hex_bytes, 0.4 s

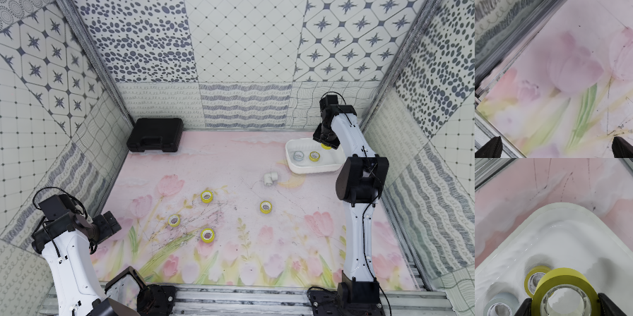R 357 694 640, 27 91 33, 80 -2 -60, 47. L -446 673 251, -28 91 31, 75 0 66, 93. Camera 805, -2 77 63, 100 3 0

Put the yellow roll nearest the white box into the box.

79881DAED8817F56E1B21800800800800800800000
